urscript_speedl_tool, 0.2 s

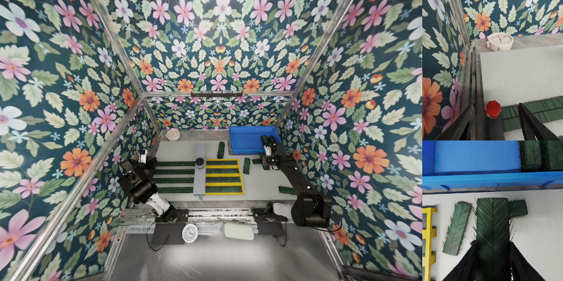R 378 760 437, 1 87 50, 100 0 -2, 38. L -450 789 472, 16 43 89, 99 -2 -17, 58. Camera 898, 0 77 63, 100 0 0

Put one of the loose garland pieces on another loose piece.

speedl(in_tool([-0.005, 0.000, 0.001, 0.00, -0.02, 0.00]), a=5) # right
rq_move(189) # right
speedl(in_tool([0.005, 0.001, 0.000, 0.00, 0.02, 0.02]), a=5) # left
rq_move(93) # left
